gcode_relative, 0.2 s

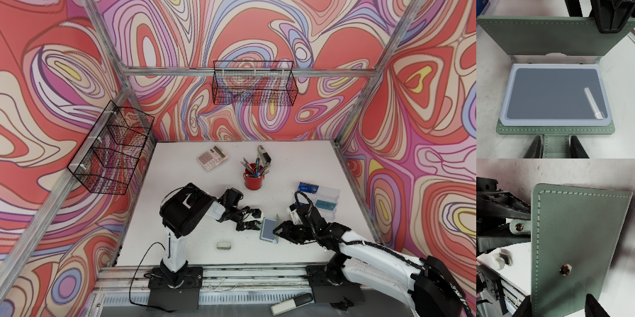R 145 -103 65, 21 65 -73, -9 -73 -68, 41. L 197 -25 14, -22 -84 -50, -97 24 3, 21. Camera -124 74 888, 63 -1 -77, -2 -100 1

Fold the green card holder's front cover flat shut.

T1 G91 G1 X1.6 Y1.4 Z2.8 A0.3 B-0.6 C-0.5 S41.6
T2 G91 G1 X0.0 Y0.0 Z0.0 A0.0 B0.1 C0.0 S14.9
